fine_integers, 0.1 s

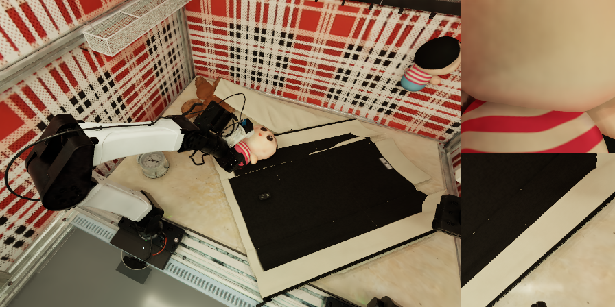R 218 -340 236, 41 0 -91, 1 -100 0, 0. L 285 148 115, 45 -39 -80, -60 -80 5, 73. Camera -116 -7 700, 55 24 -80, 40 -92 0
21802,-34023,23599,30721,112,6553,0,28483,14806,11521,26351,-8561,8478,7259

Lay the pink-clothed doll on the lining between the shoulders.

21793,-34018,23589,30740,116,6539,0,31477,10590,13308,25826,-8555,10005,5226
